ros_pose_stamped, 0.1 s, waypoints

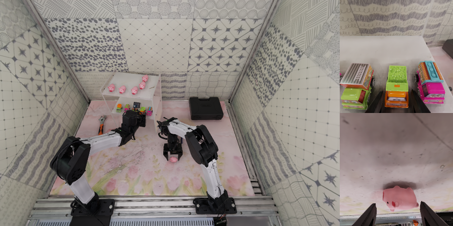R 242 -98 33, -40 -3 -92, 0 -100 4, 62. L 470 94 176, 91 -19 -36, -20 -98 0, 40. Camera -119 -69 903, 63 -1 -77, -1 -100 1
right_pose: {position: {x: 0.2419, y: -0.0984, z: 0.0329}, orientation: {x: 0.979, y: -0.005, z: -0.205, w: 0.017}}
right_gripper: {position: 0.0624}
left_pose: {position: {x: 0.4696, y: 0.0935, z: 0.1760}, orientation: {x: 0.821, y: -0.085, z: 0.561, w: 0.057}}
left_gripper: {position: 0.0397}

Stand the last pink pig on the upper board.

right_pose: {position: {x: 0.2266, y: -0.1136, z: 0.0927}, orientation: {x: 0.982, y: 0.000, z: -0.191, w: 0.012}}
right_gripper: {position: 0.0626}
left_pose: {position: {x: 0.4331, y: 0.1005, z: 0.1818}, orientation: {x: 0.820, y: -0.083, z: 0.563, w: 0.056}}
left_gripper: {position: 0.0393}
